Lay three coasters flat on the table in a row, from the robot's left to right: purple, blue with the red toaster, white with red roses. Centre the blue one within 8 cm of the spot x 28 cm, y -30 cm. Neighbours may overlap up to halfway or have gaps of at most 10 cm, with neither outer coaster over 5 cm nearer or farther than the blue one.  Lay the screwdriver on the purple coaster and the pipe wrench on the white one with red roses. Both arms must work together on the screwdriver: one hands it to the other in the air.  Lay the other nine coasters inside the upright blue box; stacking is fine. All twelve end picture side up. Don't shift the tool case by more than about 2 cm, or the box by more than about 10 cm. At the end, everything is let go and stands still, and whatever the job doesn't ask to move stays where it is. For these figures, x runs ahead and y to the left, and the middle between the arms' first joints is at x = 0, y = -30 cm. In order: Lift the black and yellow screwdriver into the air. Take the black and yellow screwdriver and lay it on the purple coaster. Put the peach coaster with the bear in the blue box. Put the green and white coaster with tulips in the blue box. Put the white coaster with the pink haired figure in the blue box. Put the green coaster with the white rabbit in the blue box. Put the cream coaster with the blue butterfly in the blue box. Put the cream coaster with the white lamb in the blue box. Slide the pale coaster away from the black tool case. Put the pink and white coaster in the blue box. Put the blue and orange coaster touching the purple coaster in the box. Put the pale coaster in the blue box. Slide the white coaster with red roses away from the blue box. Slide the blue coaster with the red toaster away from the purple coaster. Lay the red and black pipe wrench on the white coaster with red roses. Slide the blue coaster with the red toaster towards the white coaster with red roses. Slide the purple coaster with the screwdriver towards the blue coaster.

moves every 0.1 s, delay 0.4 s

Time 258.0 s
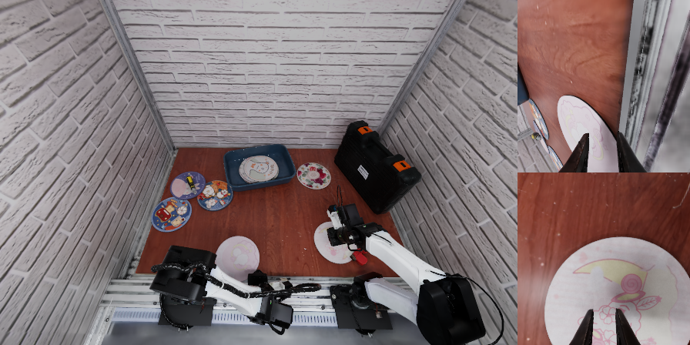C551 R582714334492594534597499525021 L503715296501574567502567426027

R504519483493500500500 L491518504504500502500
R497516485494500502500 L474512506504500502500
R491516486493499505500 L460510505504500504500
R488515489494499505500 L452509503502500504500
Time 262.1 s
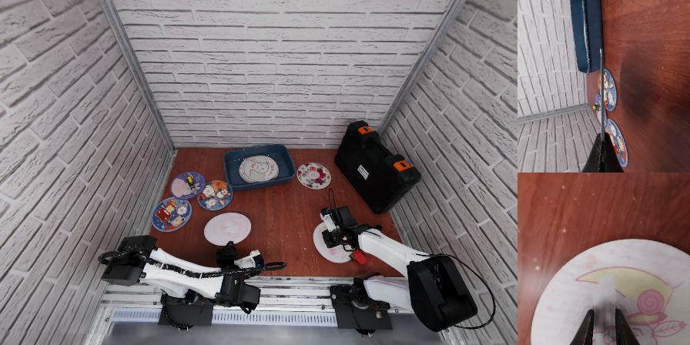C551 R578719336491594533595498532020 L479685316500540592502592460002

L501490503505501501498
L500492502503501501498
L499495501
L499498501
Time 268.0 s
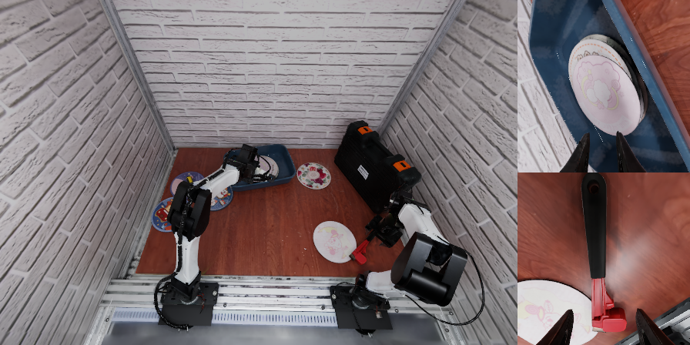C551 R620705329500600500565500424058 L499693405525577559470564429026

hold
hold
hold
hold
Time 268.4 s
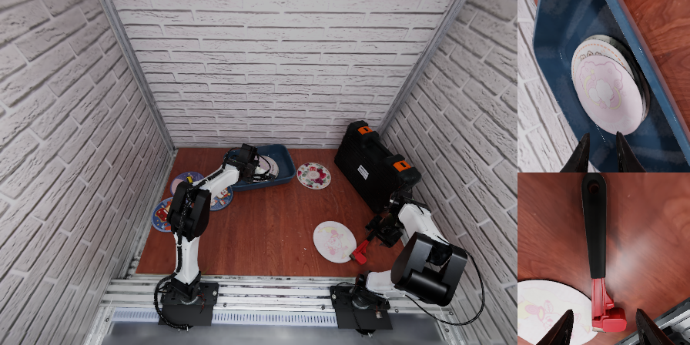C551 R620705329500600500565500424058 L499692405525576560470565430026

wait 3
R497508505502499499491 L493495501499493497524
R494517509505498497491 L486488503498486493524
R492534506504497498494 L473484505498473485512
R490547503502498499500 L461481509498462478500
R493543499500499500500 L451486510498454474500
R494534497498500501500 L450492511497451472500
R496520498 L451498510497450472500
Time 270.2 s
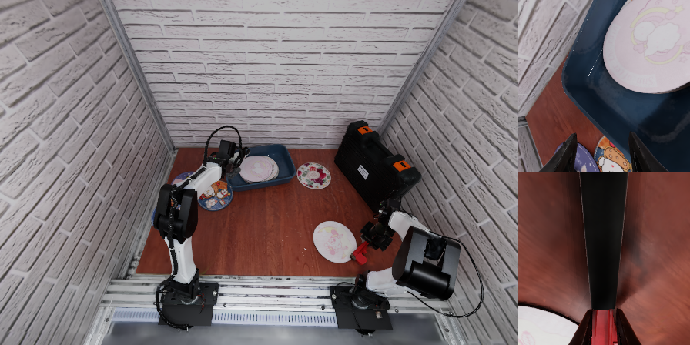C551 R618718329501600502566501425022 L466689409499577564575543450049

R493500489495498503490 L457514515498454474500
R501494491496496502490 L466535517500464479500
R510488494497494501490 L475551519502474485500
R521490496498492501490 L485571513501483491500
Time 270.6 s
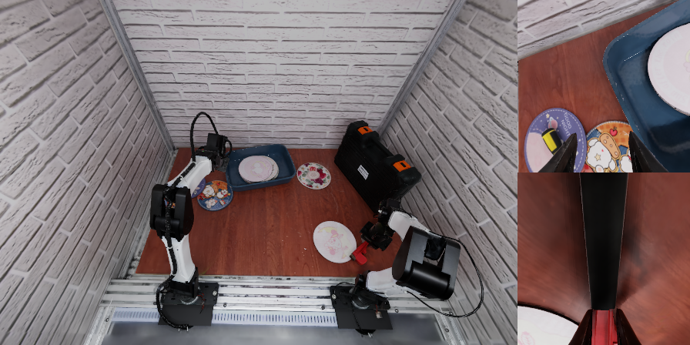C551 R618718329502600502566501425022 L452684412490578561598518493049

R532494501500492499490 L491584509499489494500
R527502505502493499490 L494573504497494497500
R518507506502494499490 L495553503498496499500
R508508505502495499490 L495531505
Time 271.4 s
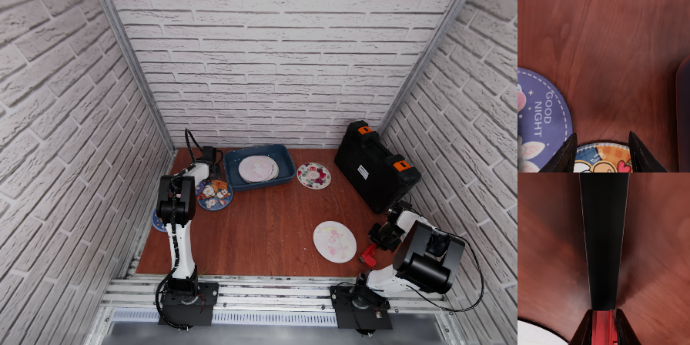C551 R625718327501600500570500428022 L442712414485583554596499528049

R499503496498498501500 L496526499497499500500
R496495493497499502500 L496525498497499500500
R494488489496499503500 L496525498497499501500
R495472491496499503500 L496524498497499501500
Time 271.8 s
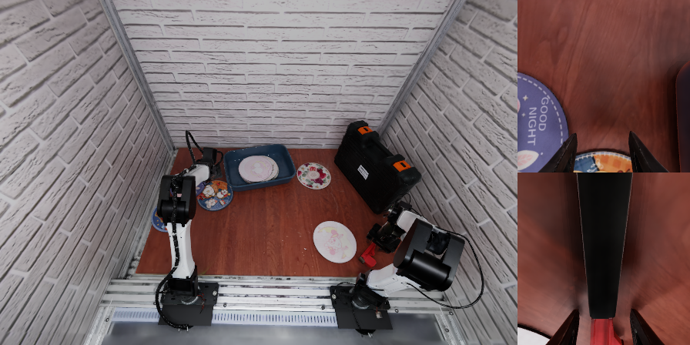C551 R626720327500600500571500429048 L442714416485582555596499528049

R497457494 L496523498496499501500
R504454503502499499500 L496521498496499501500
R505460505504499498500 L496519498497499501500
R502477500 L496518498497499500500
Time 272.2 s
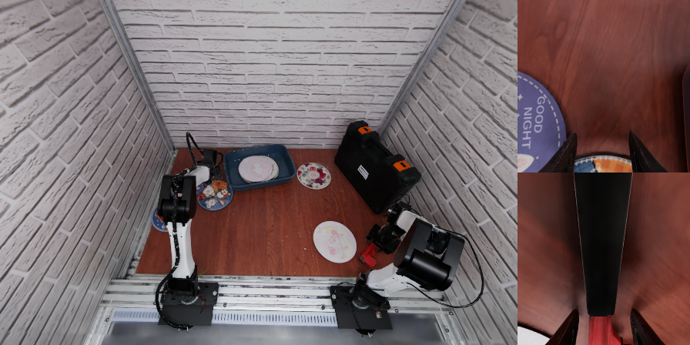C551 R624718325498600496571499429048 L442716415485582555596498528049

R500488497 L496517498497499500500
R500493496 L497516498497499501500
R500494497 L498510499
R501494499 L499505499
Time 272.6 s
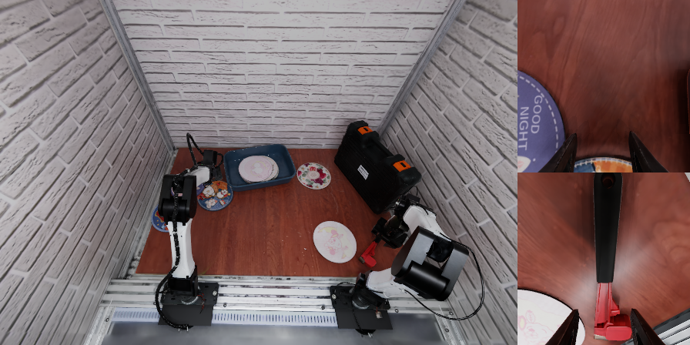C551 R626706328501600501571500430048 L442717415485582555596499528049

R501494500 L500504498
R502494500 L500504498
R502495501 L500504497
R501497501 L500504497
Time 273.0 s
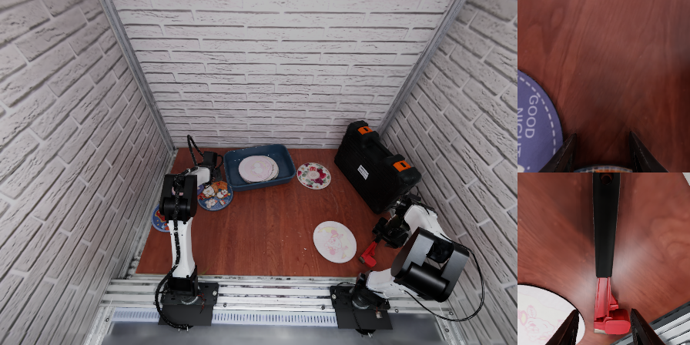C551 R626706327500600500571500430048 L441720415484583554596499529049

L500504497
L500504497
L500504497
L500504497
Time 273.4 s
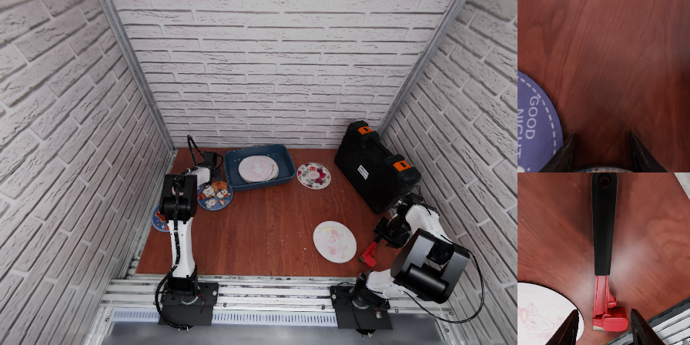C551 R626705327500600500571500430048 L441720416484583554596499529049

R499501500499491498522 L503511487494500499500
R498501499498483496522 L506518476489501498500
R494502499498468494512 L507517473490500498500
R490504498497457493500 L506515470491500498500
R486507496496450492500 L504515464491498499500
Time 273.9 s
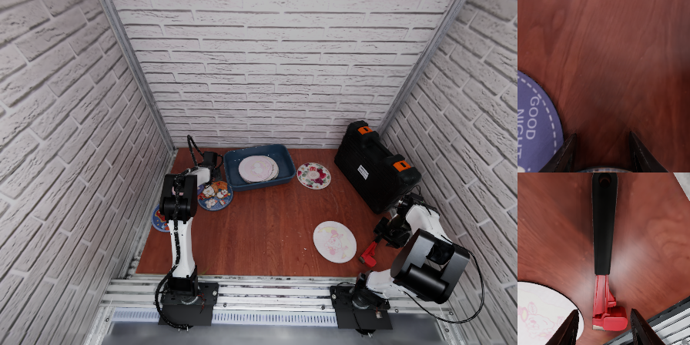C551 R626705327500600500572500431058 L441720416484582554596500529049

R485509494494447492500 L504515457490496499500
R486509495494447491500 L506514454490495499500
R488509496495446491500 L507514452490494498500
R490509499494446491500 L509513450490494498500
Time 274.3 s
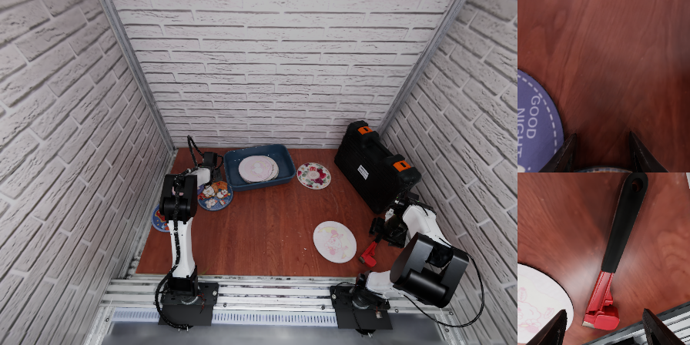C551 R623704327505600500592495460070 L441720414483582555595500530049

R491509502493446490500 L510513448490494497500
R493509506492446490500 L511513447490495497500
R493509507491447490500 L512512447490495497500
R494509507491447490500 L513512447491495498500
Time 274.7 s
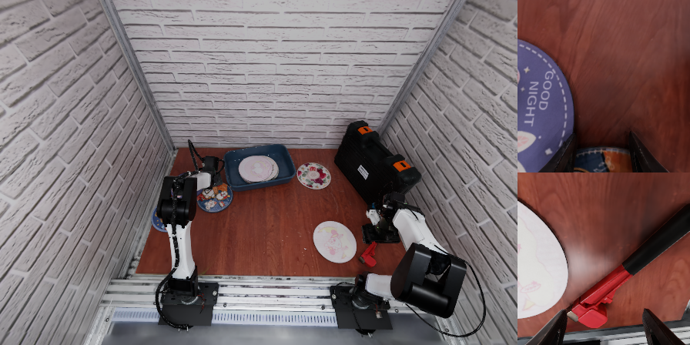C551 R618705326512599501598488513070 L442720407478582554593501536049

R493509508491447490500 L513511448491495498500
R493511507490446490500 L514511448491496497500
R493510507490446489500 L513511448491496497500
R494511510490446488500 L514510448491496497500
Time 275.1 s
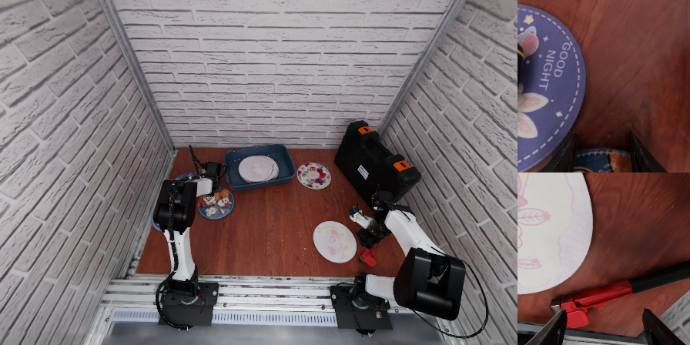C551 R615706329519598503577483562070 L444720397475582552591501542049

R494510513489446488500 L514510448490496497500
R495510521489447487500 L515510449491496497500
R496511527489448487500 L514509449491496497500
R497514528491455488500 L515509449491496498500
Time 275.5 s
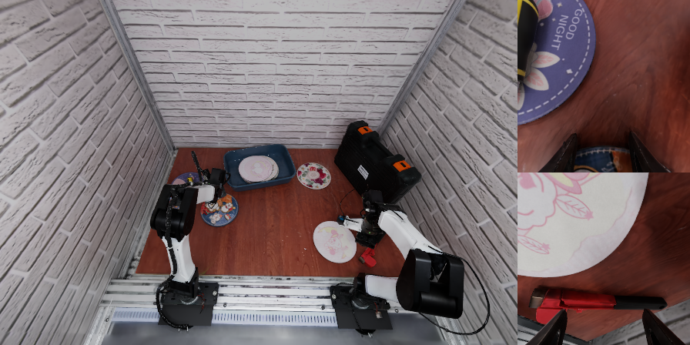C551 R612707332525597508533484593070 L447720388473582550588501547049

R497514529494462490500 L514508450491497498500
R498516521497474493500 L515508450491497497500
R499518513498484495500 L514508450491497497500
R500518506498492497500 L514508450491497498500
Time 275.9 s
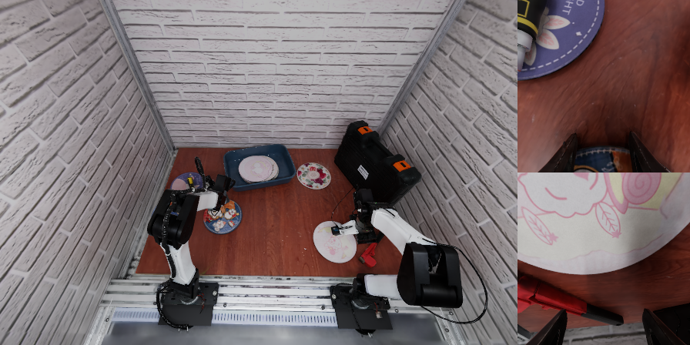C551 R610710338529595512482494598070 L451720379470582549586501551049

R500520499497496497500 L514507451492498498500
R500521495496497498500 L514507451492498498500
R500520493497498498500 L514507451492498497500
R500518493497498498500 L514507451491498497500
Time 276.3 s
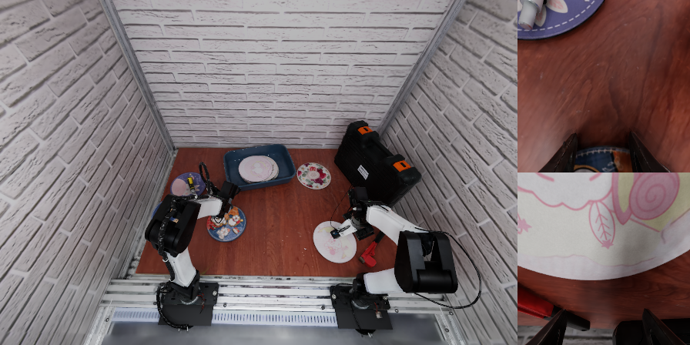C551 R610713345530594517462496593070 L456720370469583547584501554049

R500517493497499498500 L514507451490498497500
R500515493497499499500 L514507452489498496500
R499514492496499499500 L514506452489498496500
R499513491496499499500 L514506453489499495500
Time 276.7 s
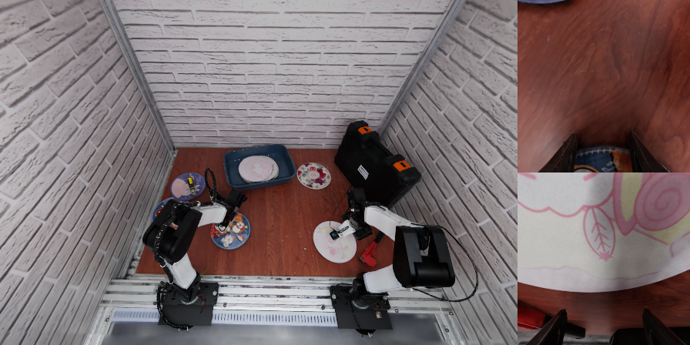C551 R610716344530594516461497592070 L461720361468583547583501556049

R499512491496499499500 L514506453488499495500
R499511491496499499500 L514505454488499494500
R499511491496499499500 L514505455488498494500
R500510491496499499500 L515504456489499494500
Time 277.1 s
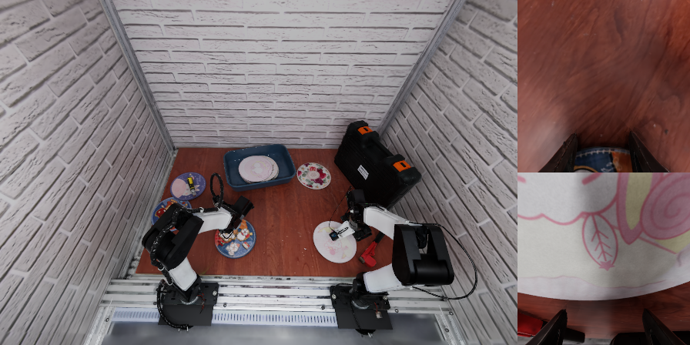C551 R610718345530594516461497592070 L466720352469584544582501557049

R500510491496499499500 L515504458489499494500
R500508493497499499500 L512503464490500495500
R500505496 L509502470491500496500
R500503498 L505497477493500497500
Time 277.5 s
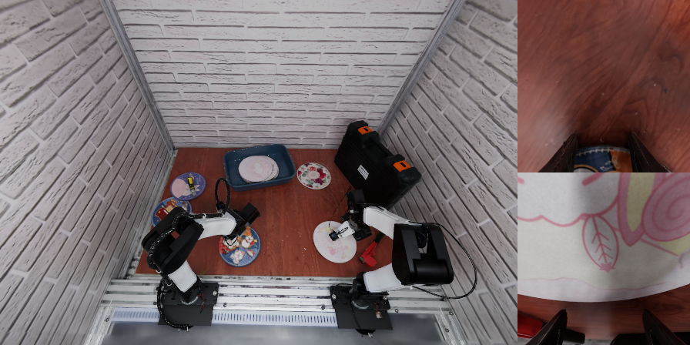C551 R610718344530594516460497592070 L471720344470586541582501558049

R500503498 L502492482494501497500
R500502498 L499487484493501498500
R499503498 L497481485493501499500
R499503498 L498469489495502499500
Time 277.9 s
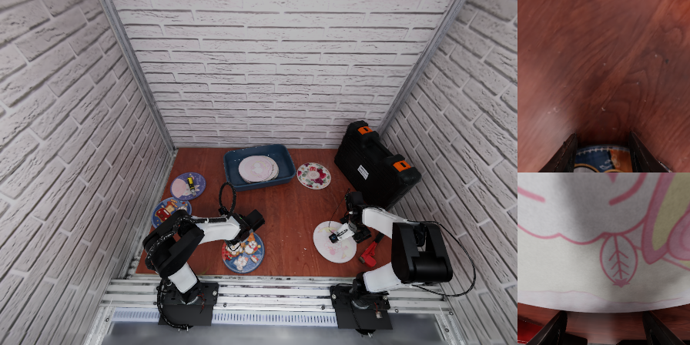C551 R610720343531594514460500591070 L474720339471587539581501558049

R499503498 L500457494498502499500
R499502498 L503450505502502496500
R499503498 L503450513505501494500
R499503498 L501465509503501495500
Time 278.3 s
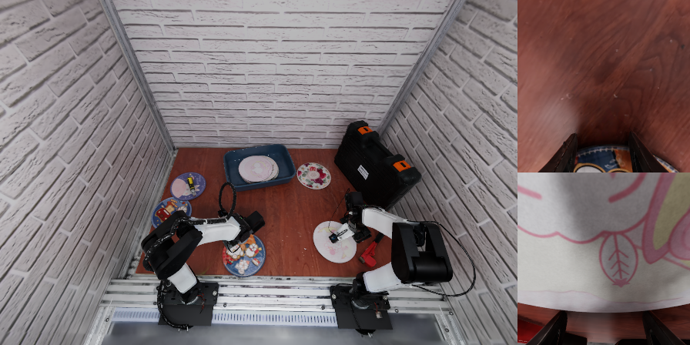C551 R610720343531594514459500591070 L473718335469590532581507558049

R499502498 L499477504502502497500
R499502498 L499486500501502498500
R499502498 L500487500501502498500
R499503498 L501487501502502497500
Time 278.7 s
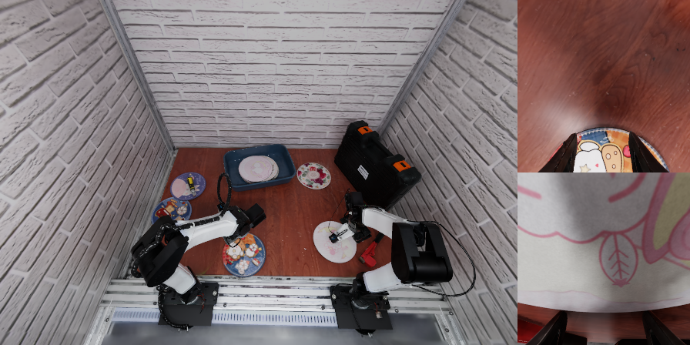C551 R610720343531594514459500591070 L475706338473590535581502559049

R499503498 L502487501502502497500
R499502498 L503488502503502497500
R499502498 L502492502502501497500
R499503498 L501496502
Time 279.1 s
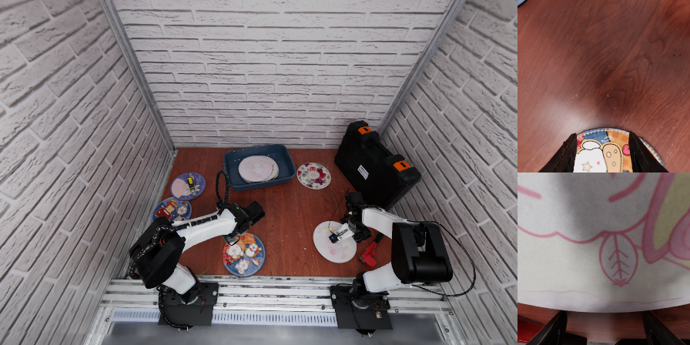C551 R610720343531594514459500591070 L474706337472590534581504558049

R499503498 L501499501
R499503498
R499502498
R499502498
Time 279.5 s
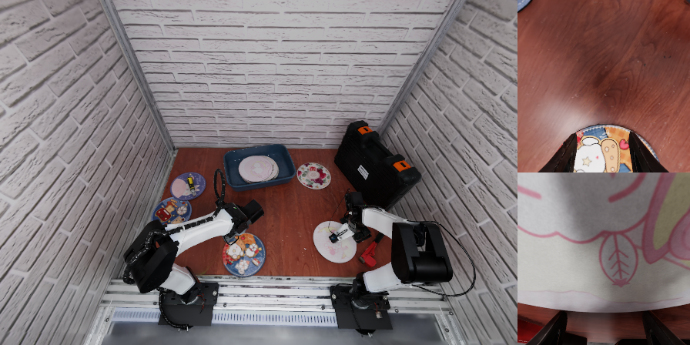C551 R610720343531594514459500591070 L474703338475590536582500557049

R499502498
R495504492497501502500 L506501495500510502477
R490506486495501503500 L511501491499521504477
R486506485495502503500 L519503478497538507488
R483505484496502503500 L523507467496552511500
R479505481495502504500 L524509460495559513500
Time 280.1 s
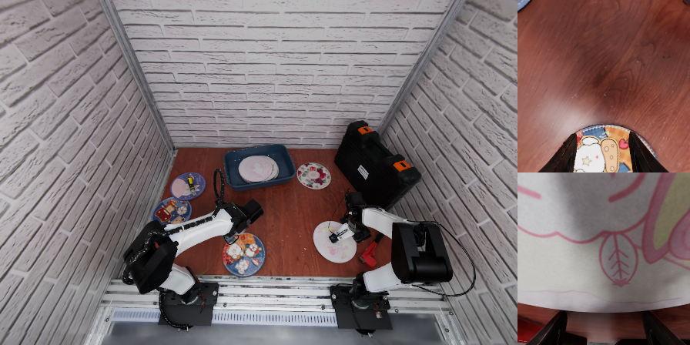C551 R610720343532594514459500591070 L474703338475590536583500556039

R476505478495503505500 L524509460496562515500
R472505475494503506500 L522508463499560519500
R470505474494504507500 L520508466502558523500
R470505473494504507500 L519509469509554529500
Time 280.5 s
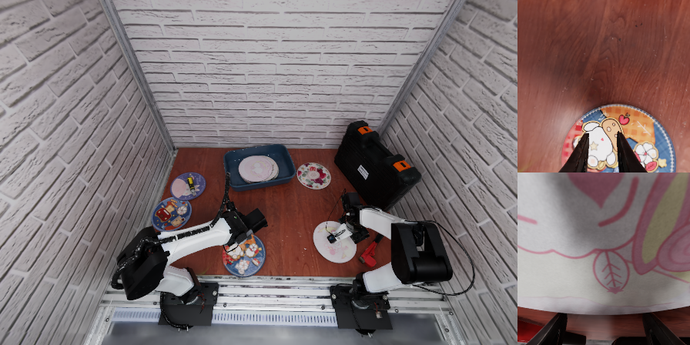C551 R607720343534593516459500591070 L482703329487590542599508514027

R470505473494505508500 L517508472516550534500
R470505473494505508500 L518511472519549538500
R469505474494505508500 L519510473521548538500
R469505474494505508500 L523510474520544533500
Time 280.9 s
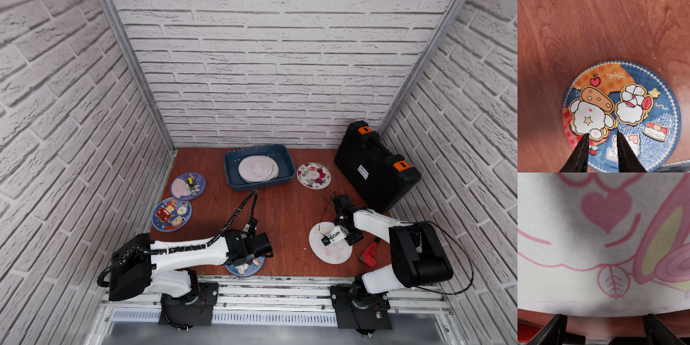C551 R600720340534593516458500591070 L490703316499589546585525454027

R468505475494506509500 L524512474518542529500
R469505475493506509500 L516515481514530521500
R468504476493506510500 L510516488510521515500
R467504477493506510500 L507510496506511507500
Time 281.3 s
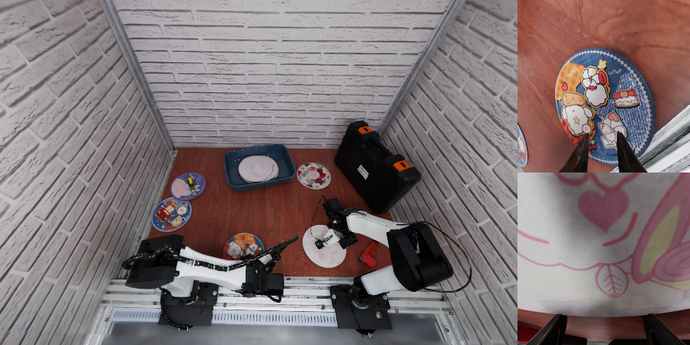C551 R593720337534593516458500591070 L498709303498579561535558426027

R466504478494506510500 L506506500504505502500
R466504479494506509500 L507510500503502499500
R466504480494506509500 L508518500503501498500
R466504481494506509500 L503521502503501499500
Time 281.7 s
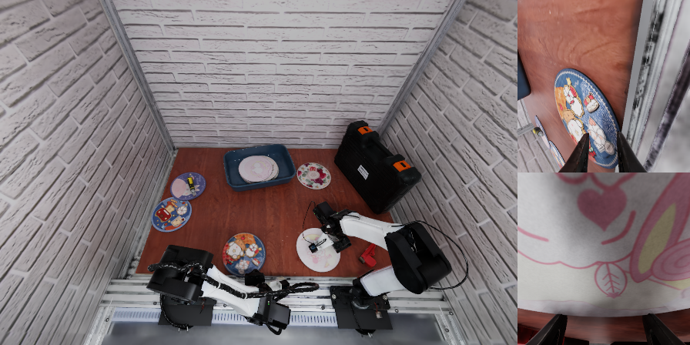C551 R586720333532593515458500591070 L501714296500574568502568426027

R466504481494506510500 L498521504503501499500
R470504483494505509500 L479517506504501500500
R475503484495505507500 L463515508504501501500
R482499488495505506500 L455512510504500502500
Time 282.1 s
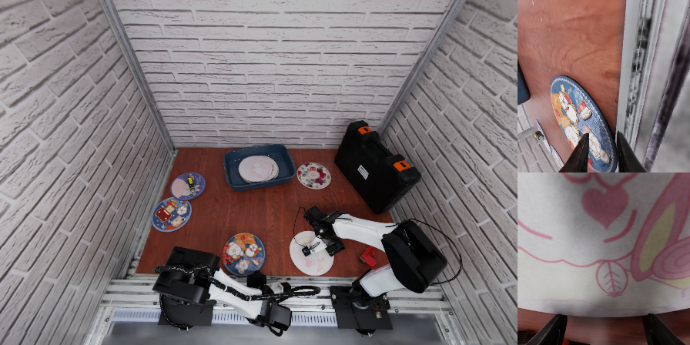C551 R578720330531594515458500591070 L503717296501574568502568426027

R487495490495504506500 L457510509501499501500
R493489490494504505500 L470504505502498501491
R496483489494503503500 L475500504504498504491
R498470491495502502500 L476488505509498507477
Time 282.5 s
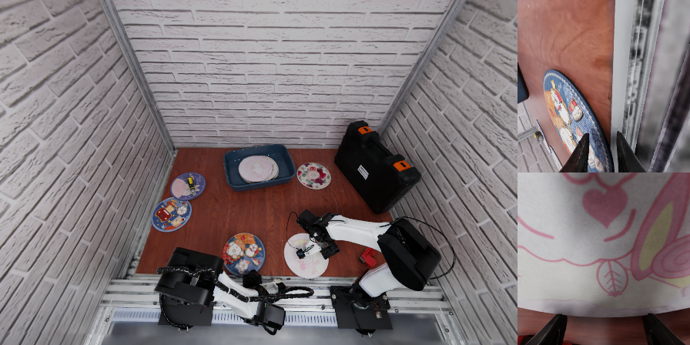C551 R573720327531594515458500591070 L495721299501571571499571429027

R499458493497502501500 L476475507514498508482
R500453500499502503500 L479461510520499508487
R504455503500502503500 L483453512523500507489
R505469502500502502500 L489446514523500504491
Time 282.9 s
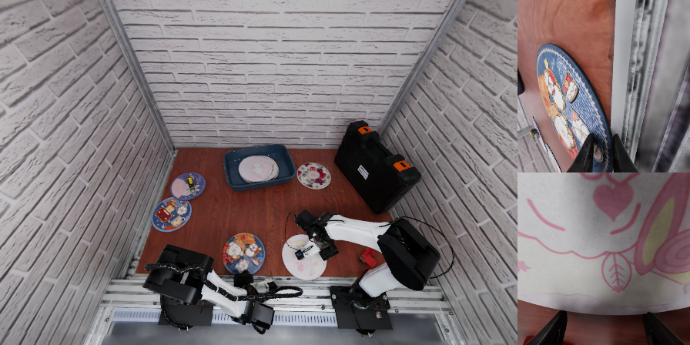C551 R572718325529595509459504591070 L491721298503571570501570429014

R503481501500502502500 L493441515524502503493
R501489499 L497438524522502501495
R500490500 L500437532521503500500
R500490500 L500442539518502499500
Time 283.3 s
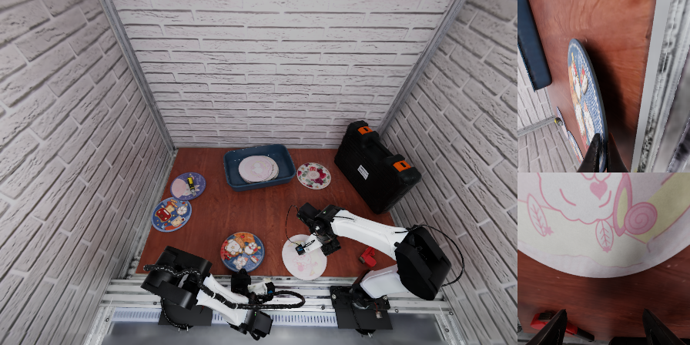C551 R571706327526596511460500592070 L489709300501557582497582443006

R500490501 L500447544516501500500
R499490501 L498461536512501502500
R499490501 L497472527508501503499
R499491501 L501484514506503503499
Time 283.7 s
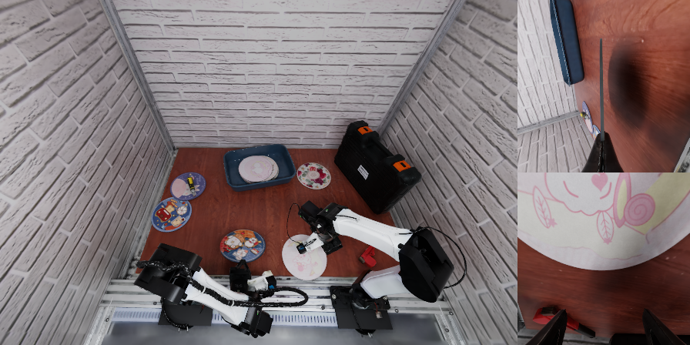C551 R572706326527596511460501592070 L490692307502544590501590456002

R499494500 L502491507505503503499
R500497499 L503495503505503502499
L502496503505502501499
L502496503505501500499
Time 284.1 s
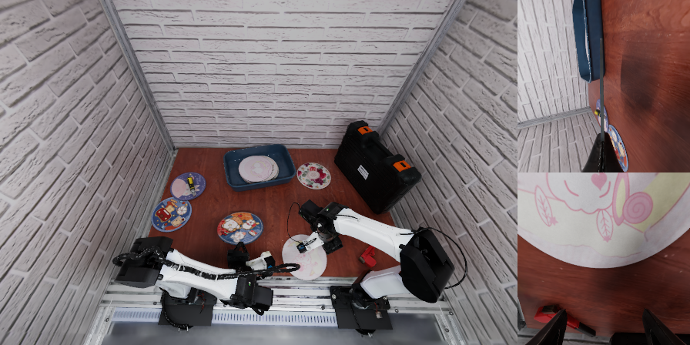C551 R572704327526596511461500592070 L488683317500539592503592461002

L501496503505501500499
L501497503504501500499
L500499502503500500499
hold
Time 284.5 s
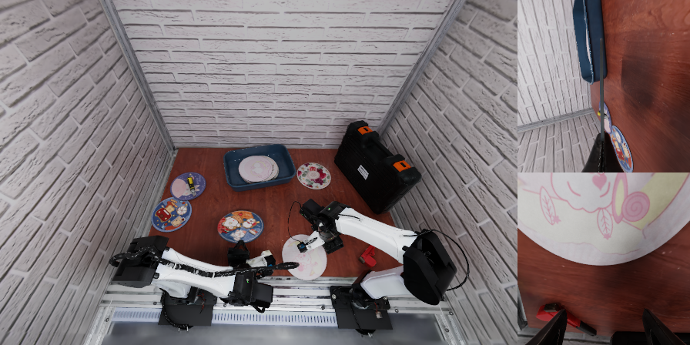C551 R572704326525596510461500592070 L488683317501538592500592462002

L498502501
L498502500
L498502500
hold
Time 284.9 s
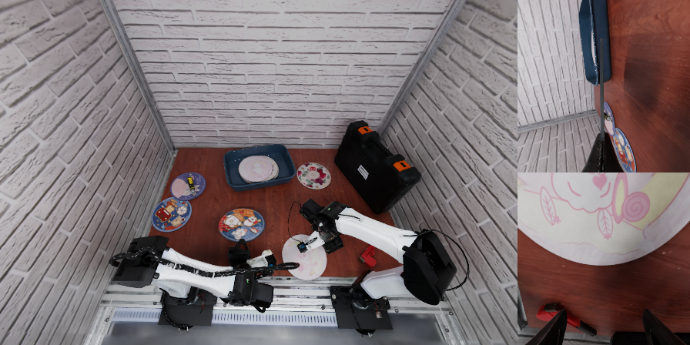C551 R572704326525596510461500592070 L489681317502535594501594465002

hold
hold
R487500497508505506460 L508497508500503499499
R475501494517511512460 L516494515501506497499
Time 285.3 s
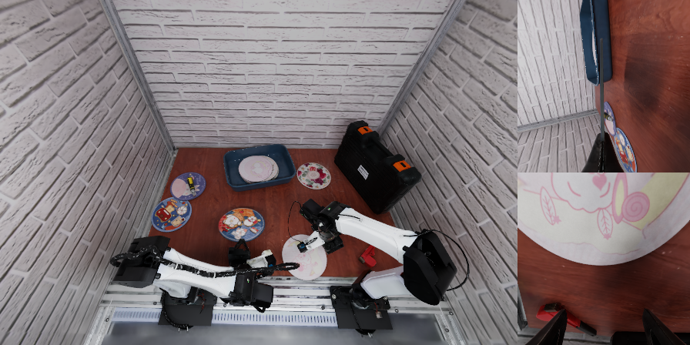C551 R572704326525596510461500592070 L489682317502535594501594465002

R463502484525514518477 L518489522501508495499
R459505475528517521500 L521483524502510494499
R458506473529520521500 L522480525502512496499
R458505475530522522500 L522480526502513498499
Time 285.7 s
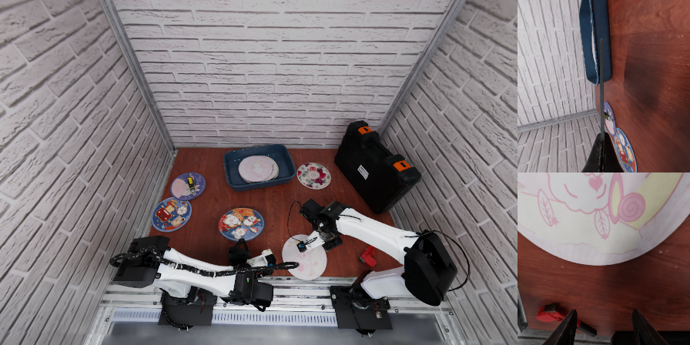C551 R569703326521596516463492593031 L489683320501535594500594465002

R459506477530523521500 L525481525502516498499
R461507477529523521500 L528481525502518497499
R461513475528522518500 L533476531503522495499
R460517473527521517500 L536470537505524494499
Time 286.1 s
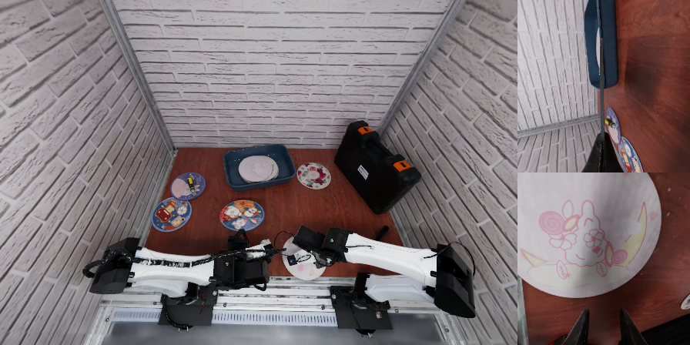C551 R555704314505592539472464589029 L488680328506533594500594466002

R463517478522517515500 L536465548507526493499
R469515483516513515500 L537462554508528493499
R482509493510510512500 L535468565508526494499
R489506498507506509500 L537468571508525494499
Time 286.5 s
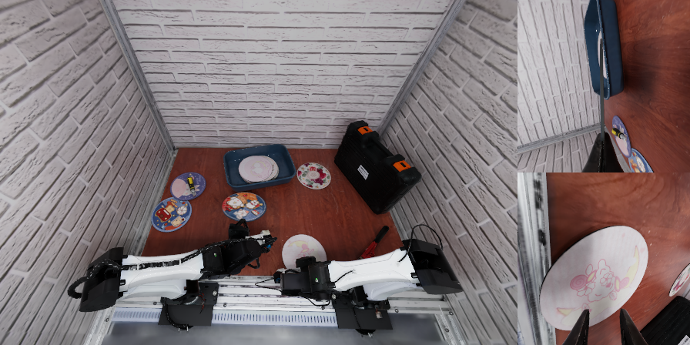C551 R543709302502580560485441579029 L489679339512535593495594465002

R491510499505503507500 L537467578508523493499
R490516499505501505500 L536466581508521493499
R495519501505501503500 L533469582508520493499
R500520503505500503500 L531473582507519495499
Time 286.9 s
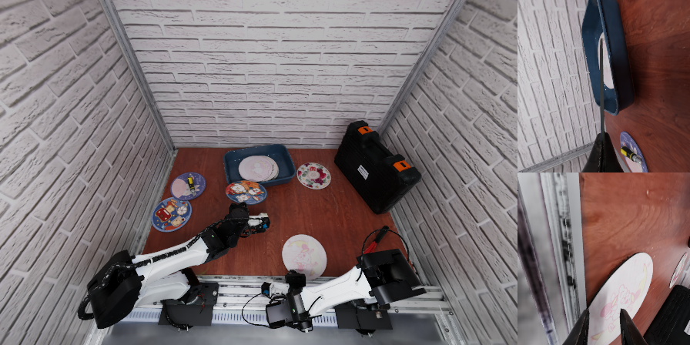C551 R535713297501574567498433574029 L489681360519541589488591461002

R514516505504500502500 L528480578505517496499
R528514506505500501500 L526485574503515497499
R536511505504500500500 L524499558498512500499
R537510502 L522512544493510502499
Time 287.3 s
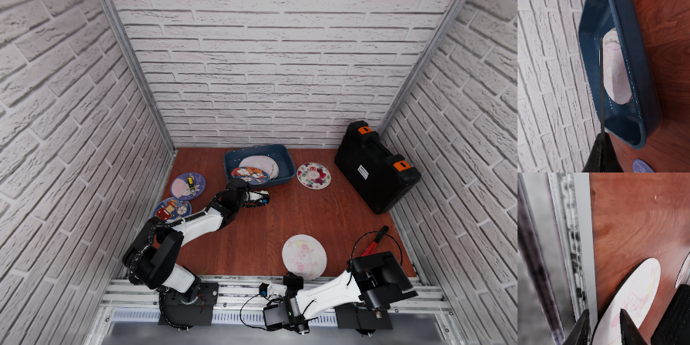C551 R533718296500574568501432574029 L491683387525546585486589457002

R536510503 L521522526489509503499
R534509505500500499500 L519527517486508504499
R527505504501501498491 L514526504485507504514
R521501502503501497491 L508534491480507505509
